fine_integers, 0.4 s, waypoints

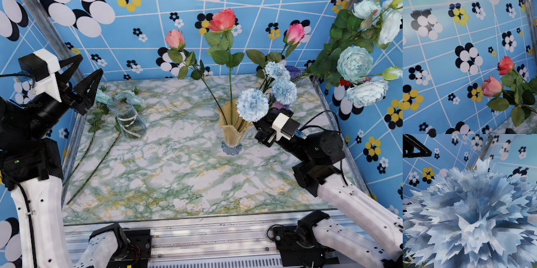R 250 -98 389, 48 79 38, 66 -61 44, 4. L 300 257 504, 78 -60 18, -54 -79 -28, 52. Camera -88 29 827, 53 -1 -85, -5 -100 -2
25042,-9829,38947,-11201,-10683,-22194,420,29976,25687,50386,16473,-8370,21856,5179

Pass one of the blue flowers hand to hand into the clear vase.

22273,-8621,50221,-10241,-13049,-21387,0,26304,23043,53742,13242,-12776,22711,5190
